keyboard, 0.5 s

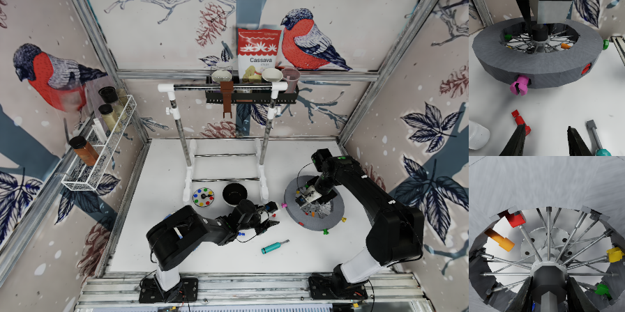R 342 763 396, 0 100 2, -52 -2 85, 32. L 174 799 332, 89 37 27, 29 1 -96, 39. Camera 894, 1 77 63, 100 -1 0

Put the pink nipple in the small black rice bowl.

R> x32 L> d5 r11 w30 i1 e3 l2
